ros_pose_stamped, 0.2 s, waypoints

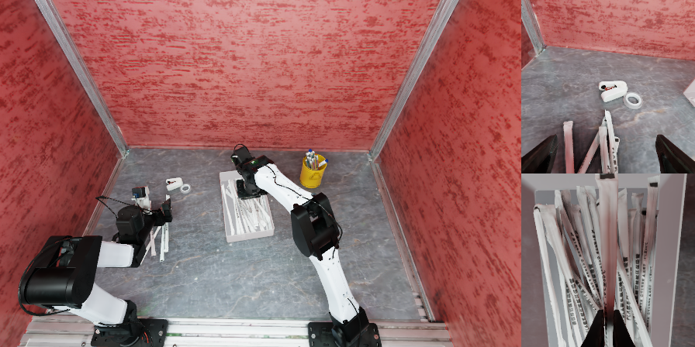R 439 -20 82, 29 9 -95, 20 -98 -3, 7. L 386 311 96, 94 2 -34, 4 -100 8, 89. Camera -121 -55 894, 63 0 -78, 1 -100 1
right_pose: {position: {x: 0.4393, y: -0.0198, z: 0.0817}, orientation: {x: -0.983, y: -0.100, z: -0.153, w: 0.030}}
right_gripper: {position: 0.0066}
left_pose: {position: {x: 0.3860, y: 0.3105, z: 0.0960}, orientation: {x: 0.818, y: 0.041, z: 0.574, w: 0.019}}
left_gripper: {position: 0.0893}

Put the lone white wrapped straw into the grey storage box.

right_pose: {position: {x: 0.4427, y: -0.0214, z: 0.0532}, orientation: {x: -0.983, y: -0.090, z: -0.159, w: 0.012}}
right_gripper: {position: 0.0212}
left_pose: {position: {x: 0.3860, y: 0.3105, z: 0.0961}, orientation: {x: 0.818, y: 0.041, z: 0.574, w: 0.019}}
left_gripper: {position: 0.0896}
